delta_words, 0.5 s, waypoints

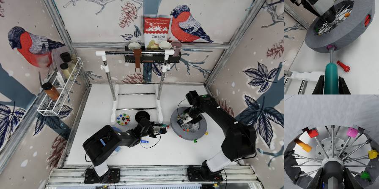R 329 763 393, 1 100 2, -52 -1 86, 32. L 142 789 364, 83 38 41, 15 56 -82, 21. Camera 894, 1 77 63, 100 -1 0

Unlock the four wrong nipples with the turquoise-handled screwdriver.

R left 2 tipleft 1 close 32 L up 4 near 2 tipnear 27 cw 1 tipright 4 close 21
